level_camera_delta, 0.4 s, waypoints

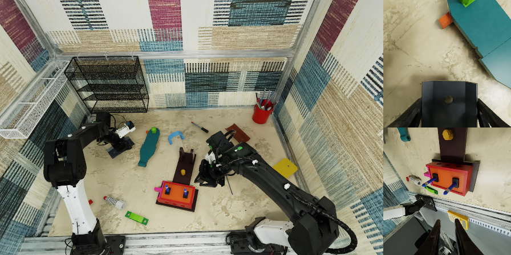R 18 695 300, -58 82 -7, 80 55 -23, 22. L -362 835 580, 29 90 33, 67 5 -74, 72. Camera 881, -1 77 63, 100 2 0

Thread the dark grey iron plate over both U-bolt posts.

R507502491482498513499 L542470488504509506459
